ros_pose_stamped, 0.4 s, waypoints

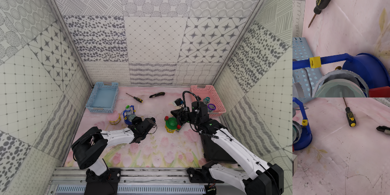R 301 -108 235, 60 62 -50, 72 -69 0, 4. L 320 122 105, 83 20 -52, -47 -25 -85, 33. Camera -112 59 886, 63 0 -77, 1 -100 1
right_pose: {position: {x: 0.3007, y: -0.1077, z: 0.2354}, orientation: {x: -0.797, y: -0.340, z: -0.460, w: 0.195}}
right_gripper: {position: 0.0035}
left_pose: {position: {x: 0.3203, y: 0.1217, z: 0.1054}, orientation: {x: -0.719, y: 0.491, z: -0.329, w: 0.365}}
left_gripper: {position: 0.0335}

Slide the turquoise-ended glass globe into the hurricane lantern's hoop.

right_pose: {position: {x: 0.3009, y: -0.1077, z: 0.2354}, orientation: {x: -0.797, y: -0.340, z: -0.459, w: 0.195}}
right_gripper: {position: 0.0029}
left_pose: {position: {x: 0.3312, y: 0.1276, z: 0.0952}, orientation: {x: -0.717, y: 0.497, z: -0.334, w: 0.357}}
left_gripper: {position: 0.0282}
